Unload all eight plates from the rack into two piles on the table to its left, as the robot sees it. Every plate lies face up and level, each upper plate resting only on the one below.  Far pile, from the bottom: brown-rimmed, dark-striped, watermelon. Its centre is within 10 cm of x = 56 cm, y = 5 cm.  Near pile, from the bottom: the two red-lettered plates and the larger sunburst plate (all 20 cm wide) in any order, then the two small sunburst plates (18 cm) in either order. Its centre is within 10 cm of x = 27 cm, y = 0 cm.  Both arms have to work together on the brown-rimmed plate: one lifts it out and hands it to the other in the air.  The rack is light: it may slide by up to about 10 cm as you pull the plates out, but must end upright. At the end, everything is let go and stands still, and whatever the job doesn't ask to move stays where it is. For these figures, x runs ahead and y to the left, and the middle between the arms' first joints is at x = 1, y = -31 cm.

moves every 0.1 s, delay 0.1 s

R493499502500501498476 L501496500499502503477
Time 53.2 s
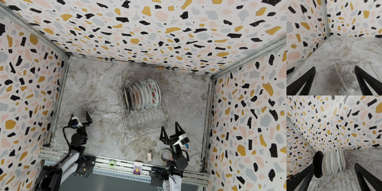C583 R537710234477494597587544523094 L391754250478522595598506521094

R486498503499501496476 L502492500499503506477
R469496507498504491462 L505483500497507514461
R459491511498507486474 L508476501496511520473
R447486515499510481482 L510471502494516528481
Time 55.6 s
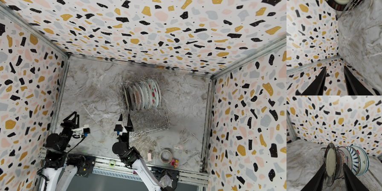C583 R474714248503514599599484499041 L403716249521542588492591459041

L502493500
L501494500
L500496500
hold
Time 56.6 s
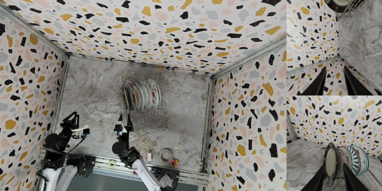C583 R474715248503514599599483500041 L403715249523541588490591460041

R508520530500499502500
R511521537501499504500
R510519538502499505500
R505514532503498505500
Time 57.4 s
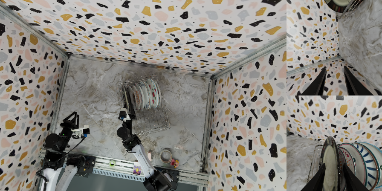C583 R477731264503518598599483500041 L403715249523541588490591460041

R502493507504499503500
R503493505503499503460
R503494505503499503460
R504495504502500502482
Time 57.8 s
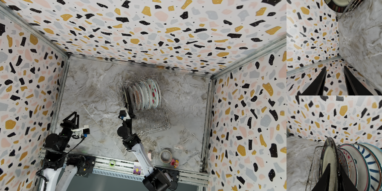C583 R477731266503516599599483500006 L403715249523541588490591460041

R502496503502499502494
R501496503502499502494
R501496503502499502494
R499493502503499501494
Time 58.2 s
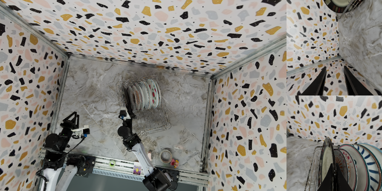C583 R477730266503516599599483500007 L403715249523541588490591460041

R496489501504500500494
R490479500507500498494
R485469498510501496494
R484453497513501496494
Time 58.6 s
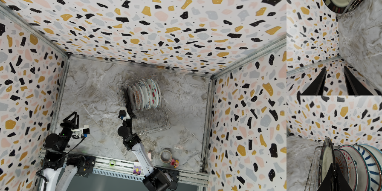C583 R476730266502516599598481501007 L403715249523541588490591460041

R487439497516503498494
R497420498517503502494
R506402498518504506494
R516384498518504509494
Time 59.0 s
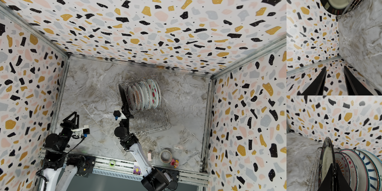C583 R472727266501513599595469503007 L403715249523541588490591460041

R522371494517504511494
R529356491517503513494
R532347489518503514494
R525358487515502517494
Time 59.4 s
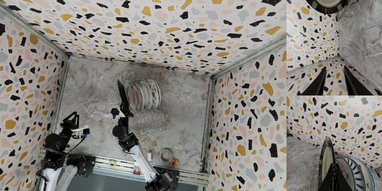C583 R474708269502511599595468501007 L403715249523541588490591460041

R517376486510501519494
R502416488502499525494
R492450492496497531494
R480494501490496536494
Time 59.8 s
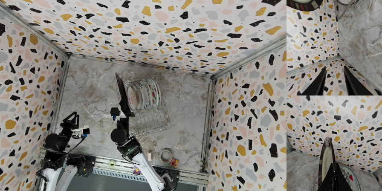C583 R477678269502507600598482499007 L403715249523541588490591460041

R471528509486494539494
R466547513484492541494
R466545513485491544494
R467529513489492548494
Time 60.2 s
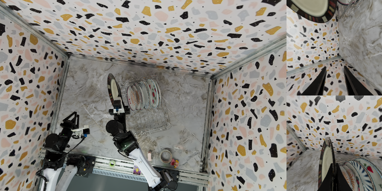C583 R468694273493528596599509505007 L403715249523541588490591460041

R470515515492494551494
R471507519494495552494 L504499500
R469506522494494552494 L507498500
R466502524494493553494 L516497500
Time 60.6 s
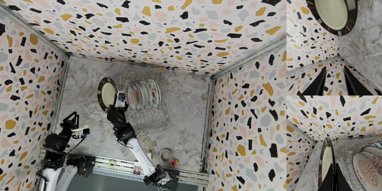C583 R458718278473546585588547502007 L403715249522541588490591460041

R462496525494492553494 L524496500
R463483524496492551494 L528497500
R463469523499492548494 L525499501499497499500
R469447520504494542494 L518500502499496500500
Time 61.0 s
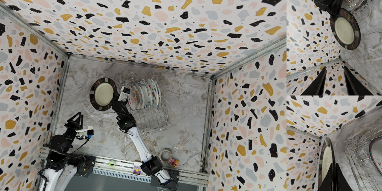C583 R451739283455552573568573489007 L413713248525540588489592461041

R473428517509495537494 L511501503499496500500
R479417513514497530494 L504500503499496500500
R484414510517498525494 L501501502499497500500
R488420509517499520494 L501502501
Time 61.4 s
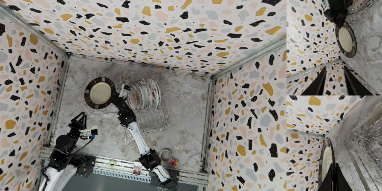C583 R447740286446548569555582485007 L415712249523541588490591461041

R491428507516499517494 L502503500
R492431507515500515494 L503504500
R493431507515500515494 L503504500
R494434507515500514494 L502504500
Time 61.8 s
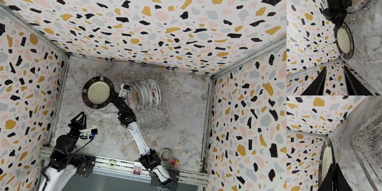C583 R445736286443544570550586486007 L415712249522541589490591461041

R495442505515500511494 L501503500
R497453503512500508494
R500462501510500506494
R501467500508500504494
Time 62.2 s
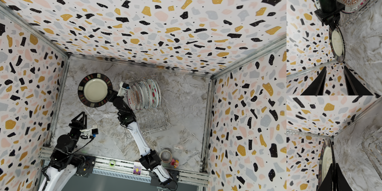C583 R444729288441536572544590492007 L416712249522541589490591460041

R501472499506500503494
R501480499504500502494
R501492500
R500503501
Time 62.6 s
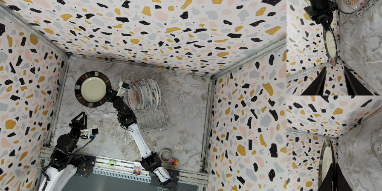C583 R443720288439528574540592498007 L416713249522541588490591460041

R501510501
R501512501498501498494
R500512501498501498494
R500512501498501498494
R500512501498501498494
R500512501498501498494
R500512501
R500512500
R499511500
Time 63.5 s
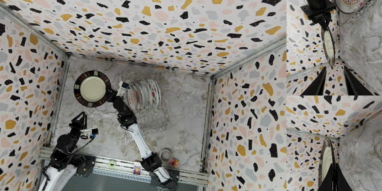C583 R444718288439526575539592499007 L416713249522541588490591460041

R499511500
R499511500
R499510500
R499509500
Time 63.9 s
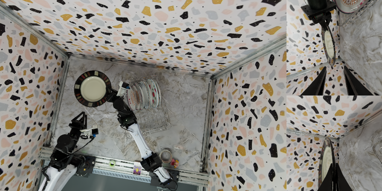C583 R444719288440527575540592499007 L416713249522541588490591460041

R498509500
R498508500
R499508500 L501502506501500500500
R499508500 L501505511
R499508500 L503509523503500499500
R499507500 L504511533506500499500
